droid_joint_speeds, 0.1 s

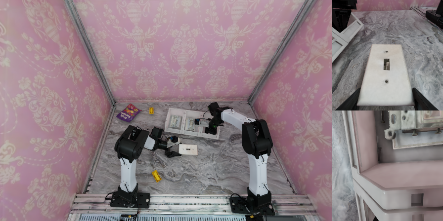R joints 17 126 96 -51 -12 -61, 419 -136 38, 7 24 -97, 98 -20 2, 5. L joints -19 114 43 19 63 49, 286 48 40, -3 -93 -36, -100 3 0, 70. Camera -134 88 897, 65 5 -76, 5 -100 -3

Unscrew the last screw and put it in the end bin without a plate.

[0.00, 0.00, 0.00, -0.01, 0.00, 0.00, 1.00, -0.01, -0.36, 0.00, -0.19, 0.02, -0.05, 0.49]
